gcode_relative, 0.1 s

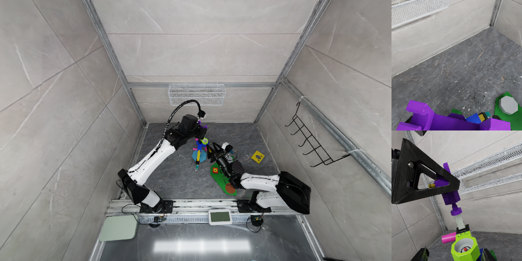R 273 -33 304, 82 50 27, 57 -75 -33, 53. L 358 26 370, 71 -48 -51, -58 -81 -4, 69. Camera -122 65 910, 65 -1 -76, -1 -100 0

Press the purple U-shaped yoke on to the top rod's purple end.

T1 G91 G1 X0.0 Y0.0 Z0.0 A0.0 B0.0 C0.0 S54.2
T2 G91 G1 X0.4 Y-0.1 Z-0.7 A0.0 B0.0 C0.0 S27.6
